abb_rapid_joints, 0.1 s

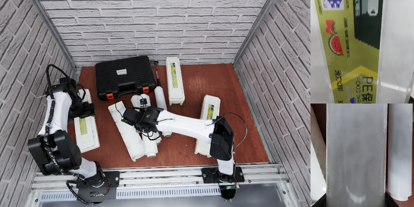R joints 67 114 100 -63 24 55, 235 64 132, 44 2 -90, 14 -99 4, 65. L joints 15 88 76 -74 0 -3, 270 377 143, 5 3 -100, 31 -95 -1, 88. Camera -98 44 878, 51 -3 -86, -4 -100 1
T_ROB_R: MoveAbsJ [66.6,114.0,100.1,-63.1,23.9,55.1], vmax, fine, tool0;
T_ROB_R: g_MoveTo 64.7;
T_ROB_L: MoveAbsJ [15.4,88.0,76.0,-74.3,-0.3,-3.2], vmax, fine, tool0;
T_ROB_L: g_MoveTo 87.8;

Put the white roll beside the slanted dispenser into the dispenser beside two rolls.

T_ROB_R: MoveAbsJ [67.5,120.8,109.6,-61.7,20.3,46.3], vmax, fine, tool0;
T_ROB_R: g_MoveTo 24.0;
T_ROB_L: g_MoveTo 46.8;
